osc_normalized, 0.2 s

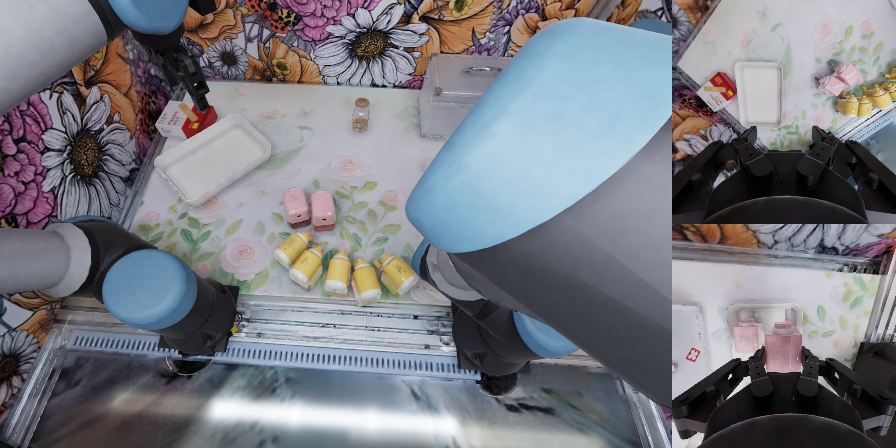R 316 -385 150, 0 0 -100, -100 -6 0, 51. L 330 304 304, -1 3 -100, -66 -75 -1, 85. Camera -120 10 689, 47 3 -88, 7 -100 0

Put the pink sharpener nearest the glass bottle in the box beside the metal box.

[-0.001, 0.000, -0.074, 0.000, 0.000, 0.000, 0.75, 0.000, 0.000, 0.000, 0.000, 0.000, 0.000, -1.00]
